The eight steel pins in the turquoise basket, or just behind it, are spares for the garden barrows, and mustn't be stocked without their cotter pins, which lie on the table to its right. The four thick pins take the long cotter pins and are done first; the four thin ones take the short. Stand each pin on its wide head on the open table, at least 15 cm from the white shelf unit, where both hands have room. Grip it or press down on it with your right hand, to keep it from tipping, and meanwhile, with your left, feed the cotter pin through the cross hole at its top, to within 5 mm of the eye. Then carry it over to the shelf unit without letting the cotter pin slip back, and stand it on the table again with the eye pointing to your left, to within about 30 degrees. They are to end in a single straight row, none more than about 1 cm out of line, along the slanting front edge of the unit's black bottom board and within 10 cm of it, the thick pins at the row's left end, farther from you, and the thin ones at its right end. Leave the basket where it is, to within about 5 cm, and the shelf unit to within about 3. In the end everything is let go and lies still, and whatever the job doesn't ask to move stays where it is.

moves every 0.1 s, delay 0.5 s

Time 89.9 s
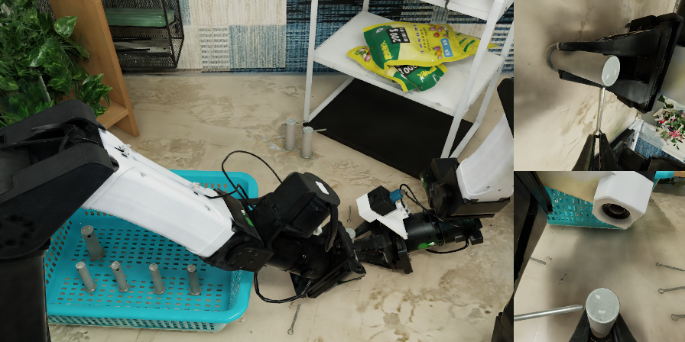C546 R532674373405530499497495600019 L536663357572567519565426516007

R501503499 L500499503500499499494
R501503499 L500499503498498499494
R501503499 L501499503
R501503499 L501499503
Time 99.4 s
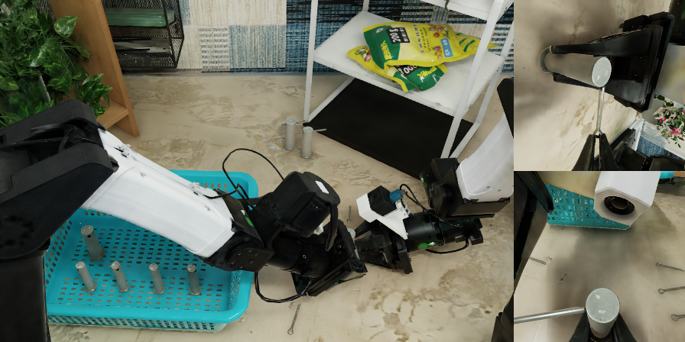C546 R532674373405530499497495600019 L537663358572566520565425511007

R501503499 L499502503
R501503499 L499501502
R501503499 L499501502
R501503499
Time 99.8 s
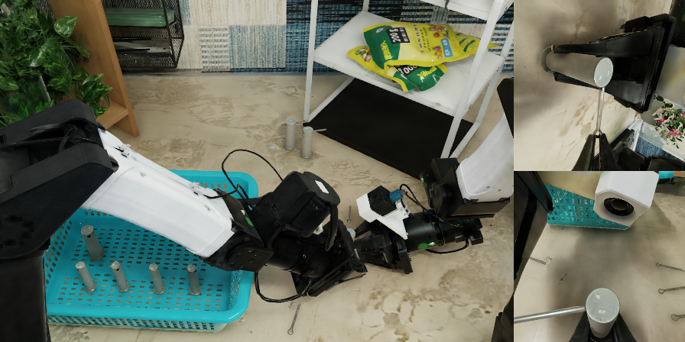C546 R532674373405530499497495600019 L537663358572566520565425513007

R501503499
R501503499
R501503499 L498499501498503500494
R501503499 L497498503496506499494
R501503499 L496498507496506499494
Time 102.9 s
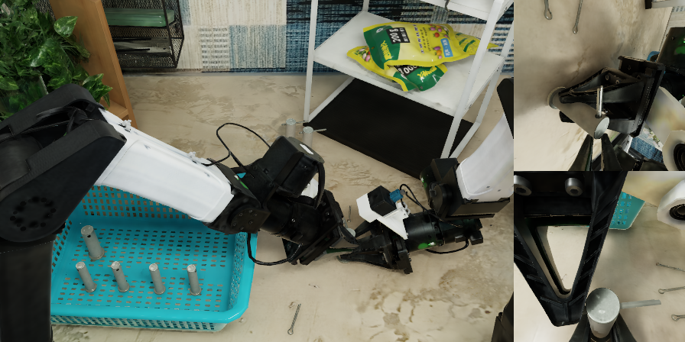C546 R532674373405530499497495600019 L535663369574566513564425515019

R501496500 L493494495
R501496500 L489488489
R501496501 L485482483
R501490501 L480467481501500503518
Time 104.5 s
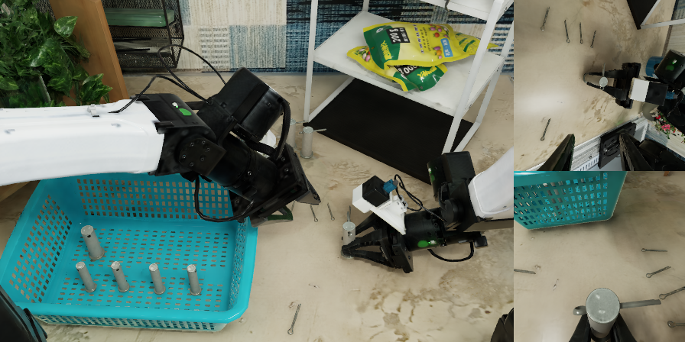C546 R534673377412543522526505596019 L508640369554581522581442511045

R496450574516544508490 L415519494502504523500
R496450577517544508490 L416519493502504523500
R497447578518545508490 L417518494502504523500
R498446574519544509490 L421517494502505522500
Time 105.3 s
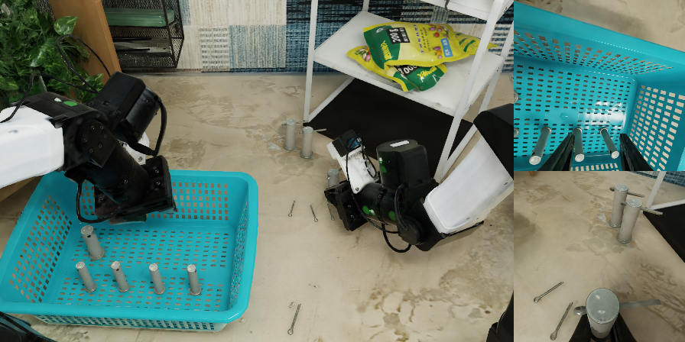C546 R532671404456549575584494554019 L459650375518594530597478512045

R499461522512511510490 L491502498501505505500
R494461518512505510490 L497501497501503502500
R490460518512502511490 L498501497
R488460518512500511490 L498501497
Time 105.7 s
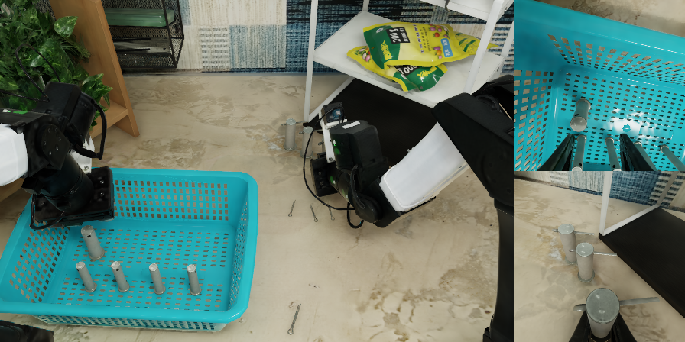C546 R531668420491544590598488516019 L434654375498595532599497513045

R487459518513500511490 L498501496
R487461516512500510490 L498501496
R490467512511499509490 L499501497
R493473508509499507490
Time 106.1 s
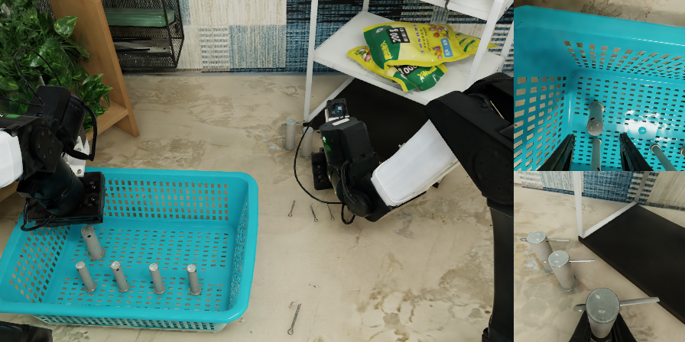C546 R534668420500544590599486507019 L433655376497594533600501507045

R495479505507499505490
R496487504505499504490
R497495503503499502490
R498509502
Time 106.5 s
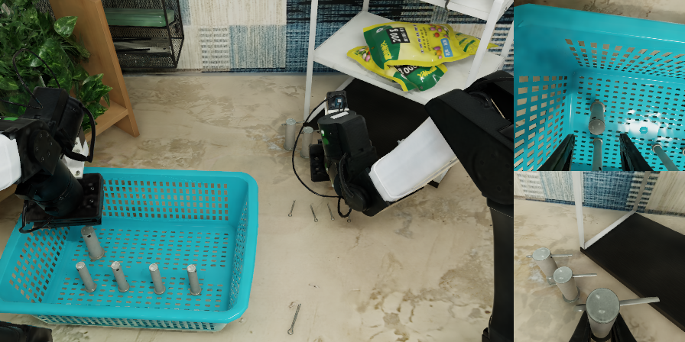C546 R532664424499539592599490505019 L432655375497594534600501507045

R499520502
R499531502
R500542502497499498490
R502544501496499498490
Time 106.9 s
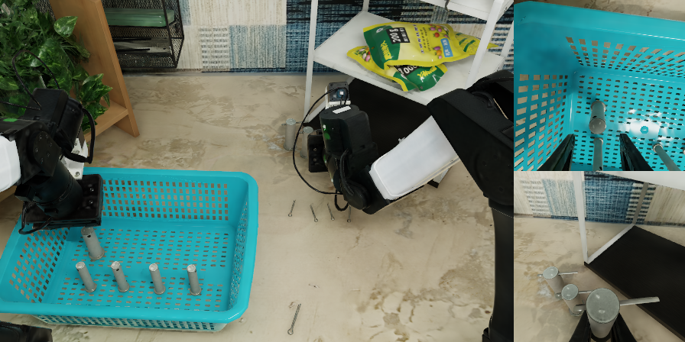C546 R531660425498534594600494505019 L432655375496594534600501507045

R502539501497499498490
R503530501
R503526500
R504522500
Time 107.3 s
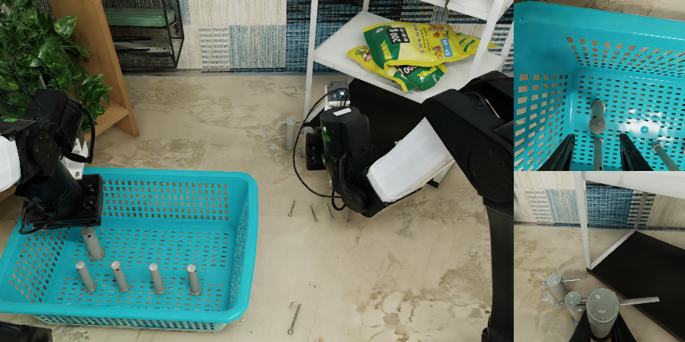C546 R530661427497530595600496505019 L432655375496594534600501507045

R504520500
R505519499497500498490
R505519499497500497490
R505519499497500497490
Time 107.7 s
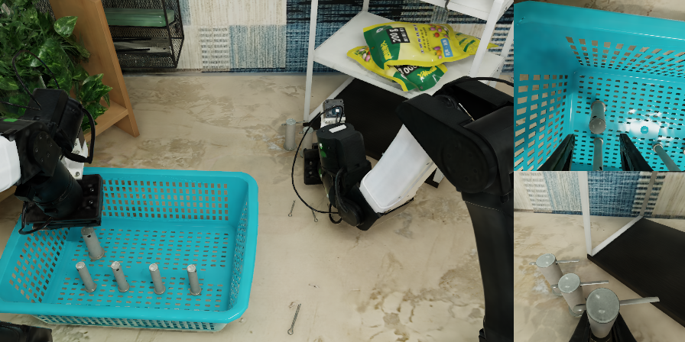C546 R530670427496532595600496506019 L432655375496594534600501507045

R505519498496501497490
R506520498496501497490
R506519498496501497490
R506517498496500497490
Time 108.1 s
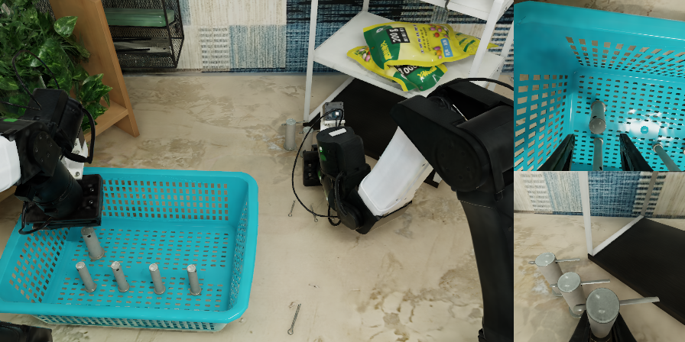C546 R529670427495530595600496506019 L432655375496594534600501507045

R504511498497500498490
R502505499
R502504499
R502504499
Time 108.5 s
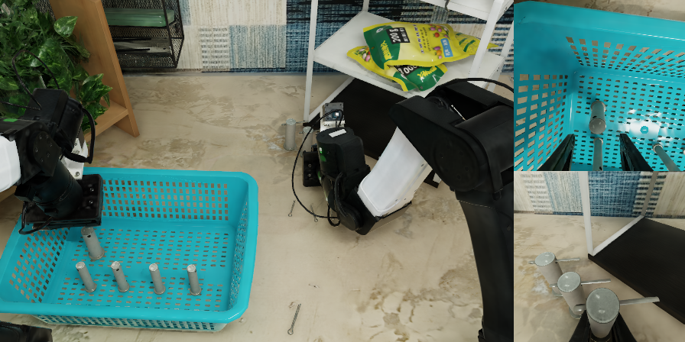C546 R529672427495531595600496506019 L432655375496594534600501508045

R501504499
R501504499
R501503499
R500503499
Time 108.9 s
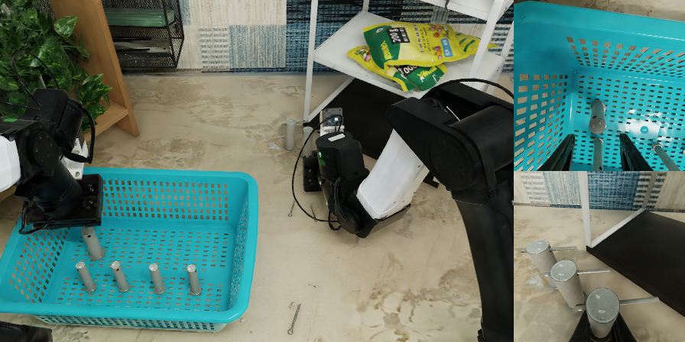C546 R530674427496532595600495506019 L432655375496594534600501508045

R500502499
hold
hold
hold
hold
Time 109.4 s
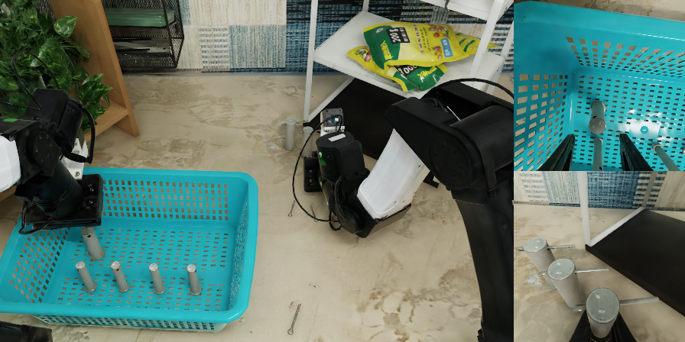C546 R530674427496533594600495506019 L432655375496594534600501508045

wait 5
R500501499500500499525 L500502500
R500500499500500499525 L500505501
R500500499500500500521 L499512502
R501499500 L499517503
R501499499 L499520503500500500495
R501499498 L499521504501500500495
R501495491 L500517505
R502492484 L500515506
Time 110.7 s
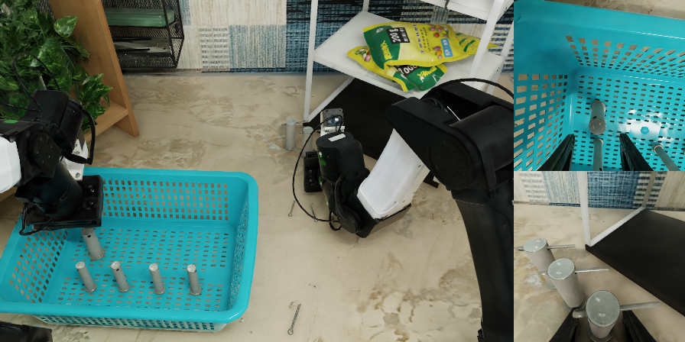C546 R530674427496533594600495506043 L432656375496594534600501508045

R504485472 L500509506
R503474466500501500500 L500506506
R496464456494501501479 L500503505
R493462449487502501479 L500501503
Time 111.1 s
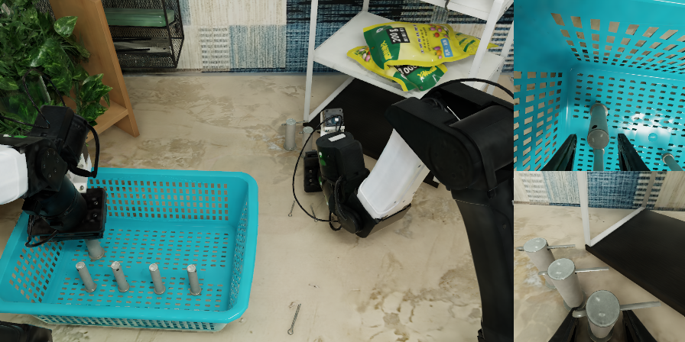C546 R530674426496533594600495506043 L432664374496595532600501508042

R492465438476504500488
R494474427467505497500
R496487420459506494500
R500494414455506491500
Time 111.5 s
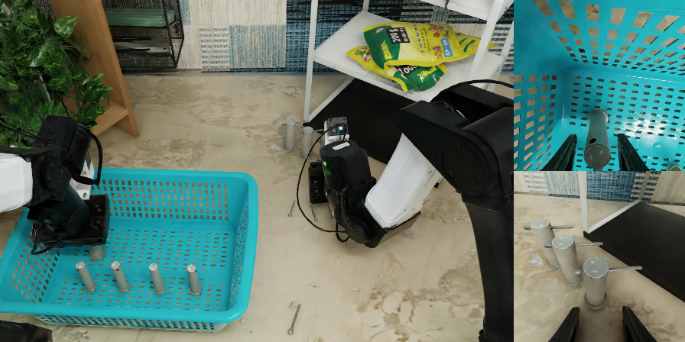C546 R532673418496536593599493507038 L432666375496594533600501508042

R505506406452507489500
R507511398451506489500
R508513395451506489500 L500501500500501500460
R510513397453507489500 L500501500500501500460
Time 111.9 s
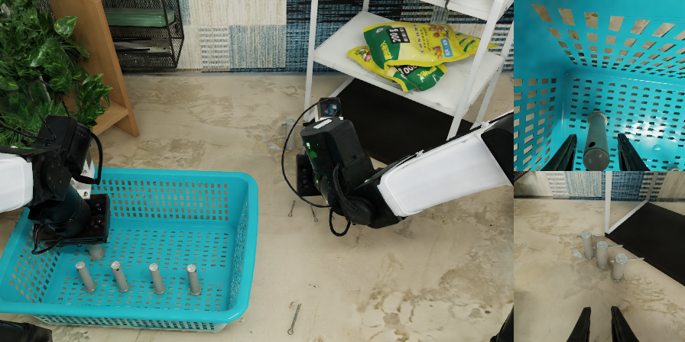C546 R523655403492550586600500509022 L432666376496594534600501508042

R509513401454507490500 L500500500500501500482
R506514404456507490500 L500500500500500500482
R508512421463506491500 L500500500500500500482
R508508439471505492500
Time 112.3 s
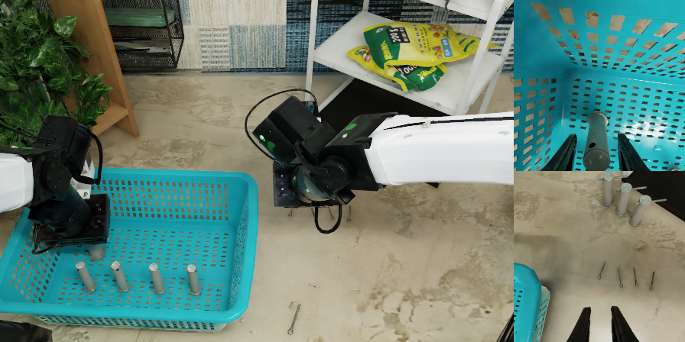C546 R514651376494582556600502508022 L432666376496594534600501508019

R510504461481505494500 L500493500
R509500476489503495500 L500486500
R508498485494502496500 L500481500
R507498489496501496500 L500476501
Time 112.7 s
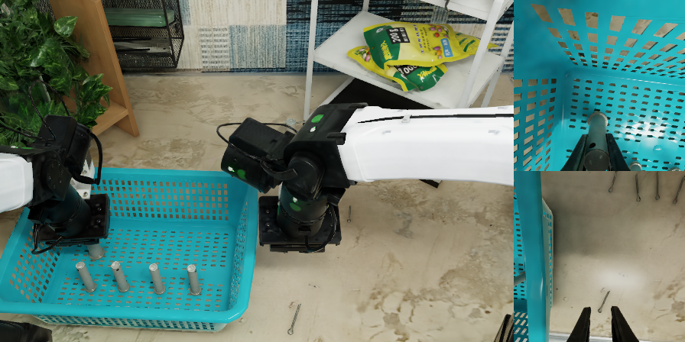C546 R510653351498598520600500505022 L432666376496594534600501508019

R507498491497501496500 L500477504
R507498492497500496500 L501480506503500500490
R506498494498500497500 L501484506503500500490
R505499496 L501486506503500500490
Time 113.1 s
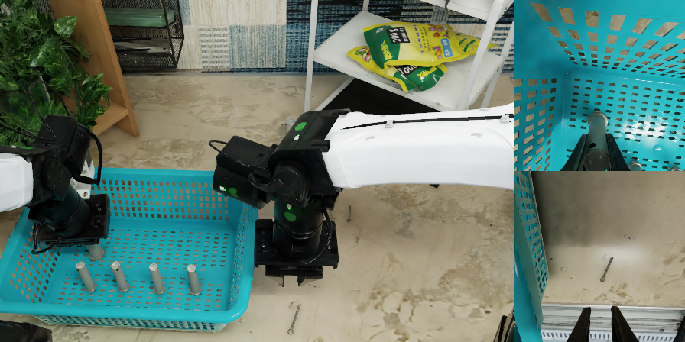C546 R510654344500600507600500502022 L432666375496594533600501508019

R503505498 L501486507504500500490
R501509499 L501486508504500500490
R501521500 L501487508504500500490
R501533500 L500491505503500500490
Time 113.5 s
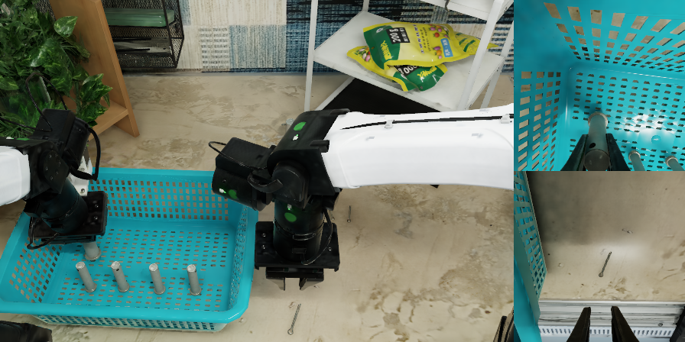C546 R511654342501600505600498501022 L431664374496595531600502508019

R501541500 L500496502
R497542502
R494536504502500503500
R493531504502500504500
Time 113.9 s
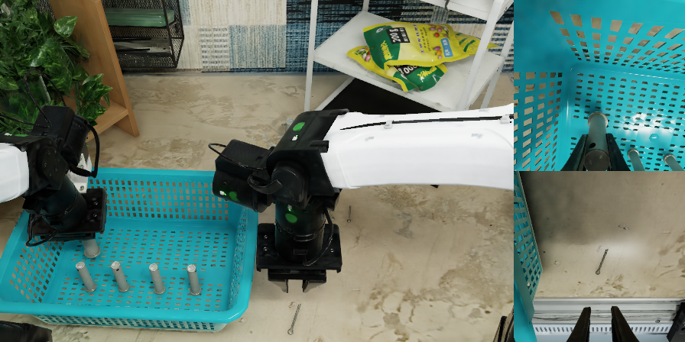C546 R512654342503600504600497501022 L432661375496595532600501508019

R493523504502500504500
R495517504502500503500
R496511504501500503500
R498507503
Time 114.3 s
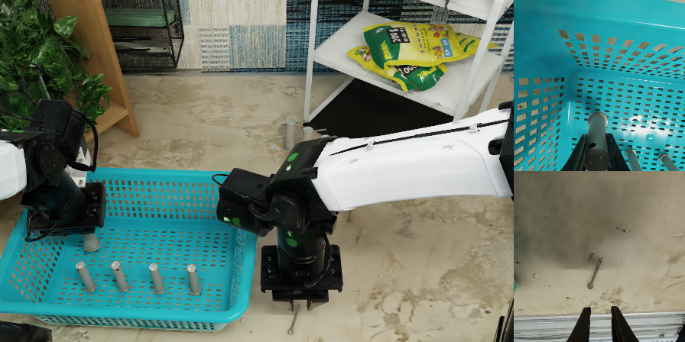C546 R514667340507600502600493501022 L432660375496594533600501508019

R500506502
R502506501
R503506501
R503506501
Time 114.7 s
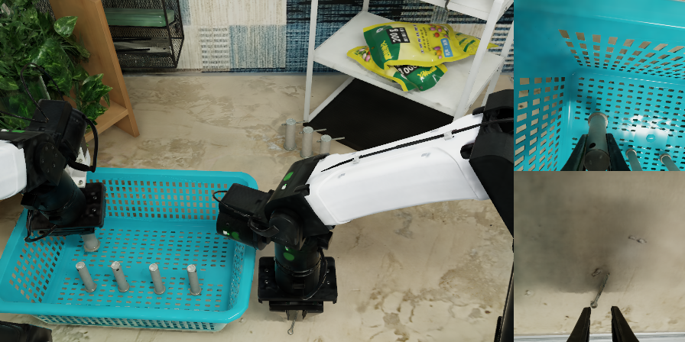C546 R512671341504600503600496501022 L432660375496594533600502508019

R502504501
R500502502
hold
hold
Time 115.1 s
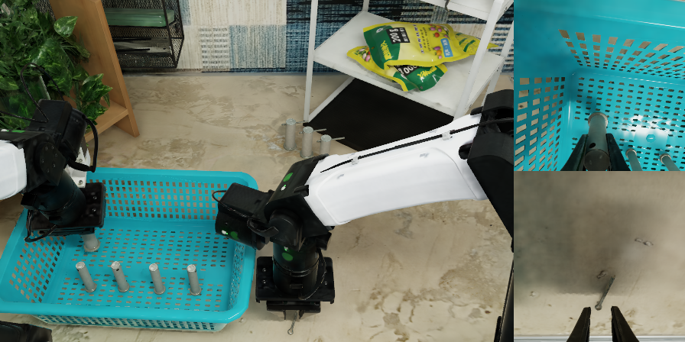C546 R511672341503600503600497501022 L432660375496594533600502508020

hold
hold
hold
R501503499500499499500
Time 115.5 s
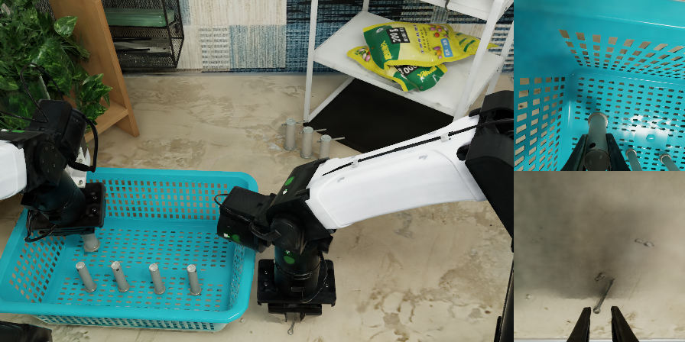C546 R512673341503600503600497501022 L432660375496594533600502508020

R502507498500498499500
R502506498
R501507499
R499506500501499501500
R498507501
R499507501
R498506501
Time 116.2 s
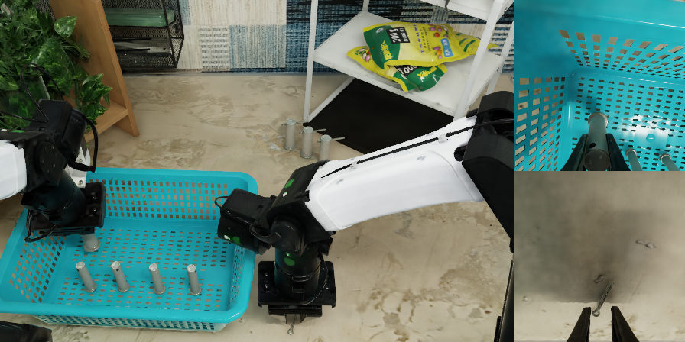C546 R512674341504600503600496502022 L432660375496594533600502508020

R498506501
R499506501
R499506501
R499506501
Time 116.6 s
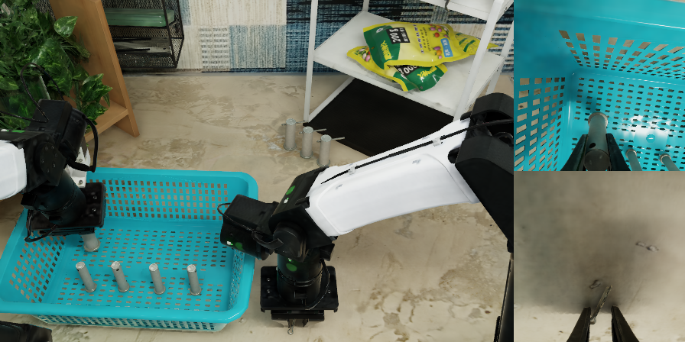C546 R513676340504600503600496503022 L432660376496594533600502508020

R499506501
R499506501
R499506501
R499506501
R499506501
R499504501501499500478
R499502501501499500478
R500501501500500499493
R500499501
R499499502
R499499502
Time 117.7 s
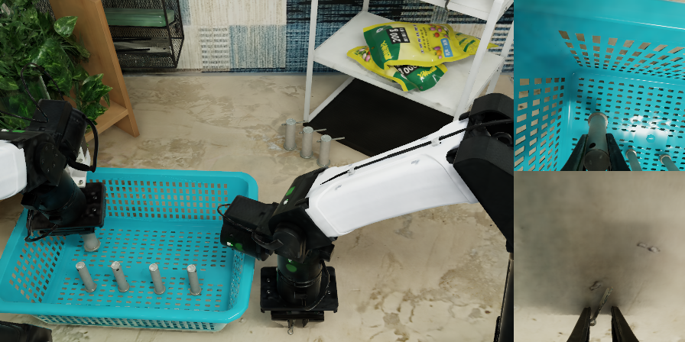C546 R513676341503600503600497503007 L432660376496594533600502508020

R499492501
R499485501
R501469505
R502454509
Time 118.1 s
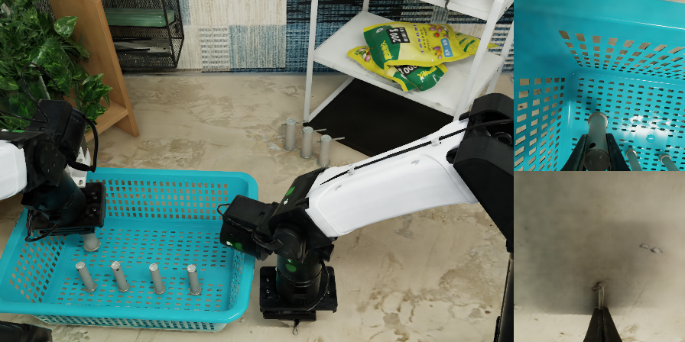C546 R513676341503600503600497503002 L432660376496594533600502508020

R503459512
R507469513
R509491508
R507505504
R503511502
R502515501
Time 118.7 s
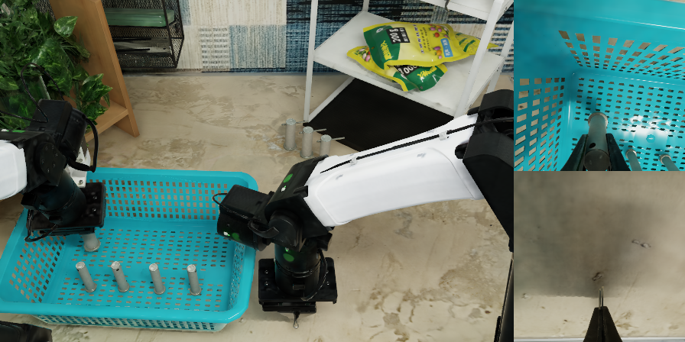C546 R512669343503600503600497503002 L432660376496594533600502508020

R499516502
R497517503
R496515504
R496513504
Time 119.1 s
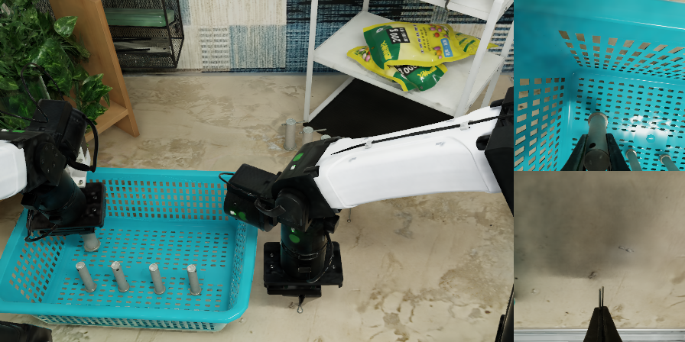C546 R515668344504600503600496503002 L432660376496594533600502508020

R497508504
R497504503
R497501503
R498500502
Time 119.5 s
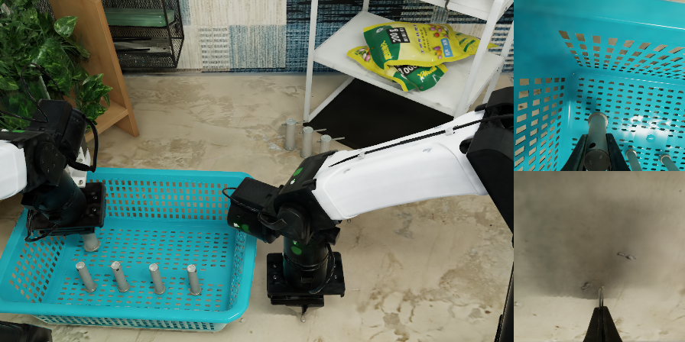C546 R515673344505600502600495504003 L432660376496594533600502508020

R499500502501501501518
R500500502501501501518
R500500501501501500513
hold
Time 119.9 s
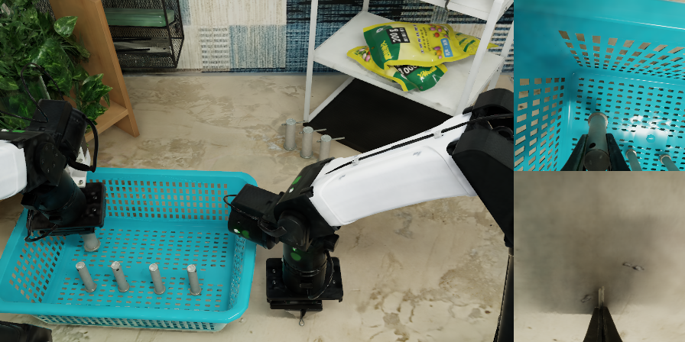C546 R515676344504600503600496504003 L432660376496594533600502508020

hold
hold
R500499501
R500497501
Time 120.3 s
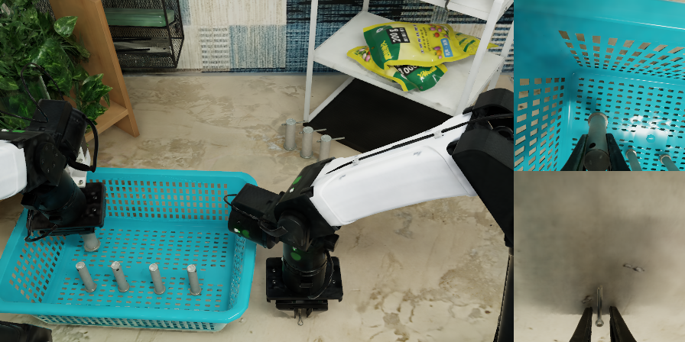C546 R515676344504600503600496504019 L432660376496594533600502508020

R501489501 L508496500
R501481502501499501500 L516493500500501500490
R511475511505493504531 L535483500500502500490
R521469520509487506531 L548477498499501500490
R540472535516476510516 L558472497498500500490
R552480544521467511500 L559471495497498501490
R557486549525459513500 L556472494497496502490
R552486553527454514500 L554473493496495503490
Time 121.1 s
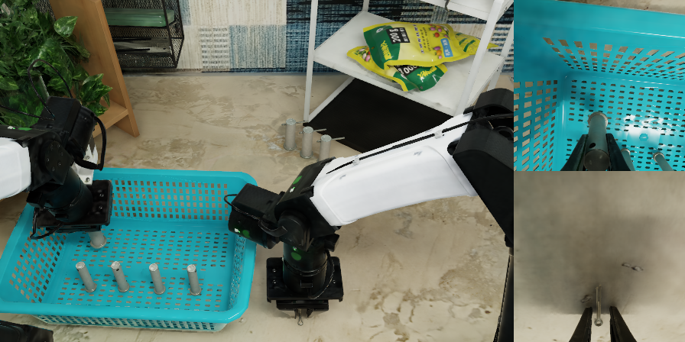C546 R515675345503600503600497504034 L437657377498594535600501503020

R545484556529450516500 L552474493497495503490
R541482557531446517500 L551474494497495504490
R537482554532444517500 L550474494497496505490
R536481552533442518500 L550473495497497505490
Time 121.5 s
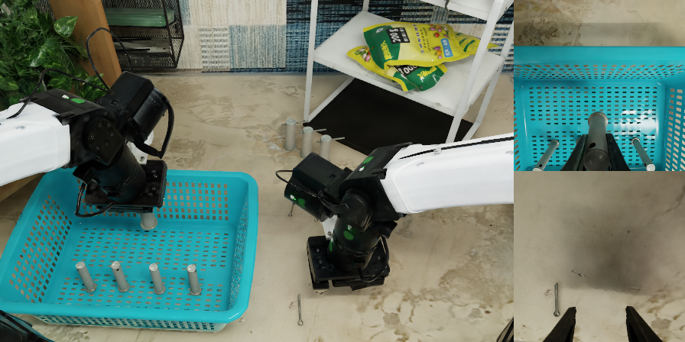C546 R535670355492598517597504522049 L462646377504593537600499493020

R525482543530448516500 L548480495497498506490
R515480537527454514500 L546488494497498507490
R499476527524466511500 L540512494497499508490
R488478514518476508500 L537532495497499508490
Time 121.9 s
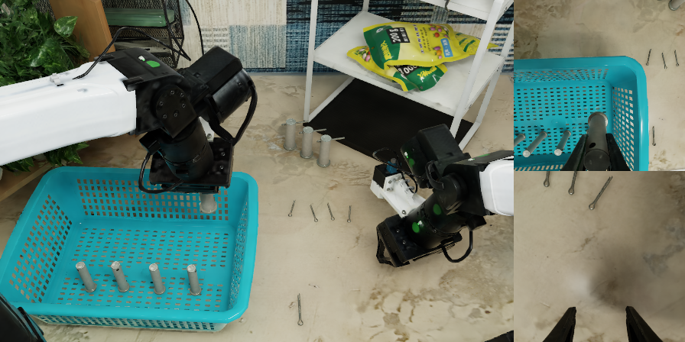C546 R558669371473591533585506552050 L486635376506593536599497490019

R485482504511484507500 L533550496498500508490
R488485503507490506500 L537557500499501506490
R490487503505494506500 L542556503501501503490
R491488504504495505500 L547554505502502501490
